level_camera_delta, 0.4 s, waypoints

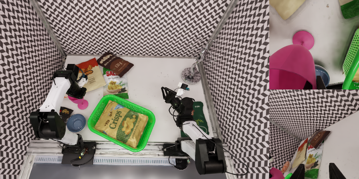R 196 805 459, -49 8 87, 64 71 29, 33. L -317 840 419, 2 100 5, 96 0 -29, 5. Camera 1000, 1 87 49, 100 -1 0

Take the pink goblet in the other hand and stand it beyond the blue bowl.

R500501500499500499501 L496504491494497502495
